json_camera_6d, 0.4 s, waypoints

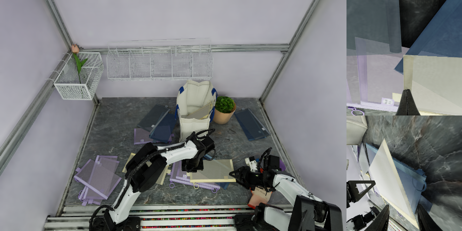R 296 298 860, -65 15 74, 59 72 37, 41. L 90 279 899, -1 63 77, 100 2 -1, 0. Camera 900, 0 -63 -78
{"right": {"position": [0.296, 0.298, 0.860], "rotation": [0.484, -0.673, 0.559, 0.585, 0.724, 0.365], "gripper": 0.041}, "left": {"position": [0.090, 0.279, 0.899], "rotation": [0.019, -0.772, 0.635, 1.000, 0.019, -0.007], "gripper": 0.000}}

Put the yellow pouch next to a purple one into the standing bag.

{"right": {"position": [0.288, 0.288, 0.868], "rotation": [0.519, -0.654, 0.551, 0.571, 0.745, 0.346], "gripper": 0.037}, "left": {"position": [0.090, 0.285, 0.904], "rotation": [0.020, -0.768, 0.640, 1.000, 0.025, -0.002], "gripper": 0.000}}
